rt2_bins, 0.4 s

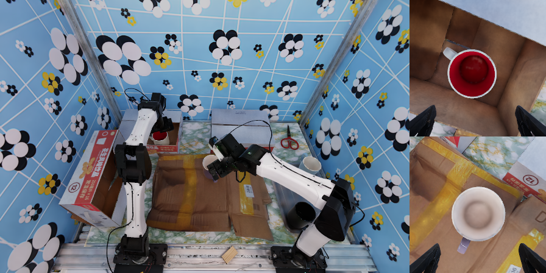R 299 2 197, 43 31 -85, 60 -80 2, 92. L 521 297 151, 32 9 -94, 34 -94 3, 92. Camera -124 62 886, 64 1 -76, 2 -100 1

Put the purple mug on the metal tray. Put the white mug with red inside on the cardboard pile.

0 128 128 128 128 128 128 0 128 128 128 128 128 128 0
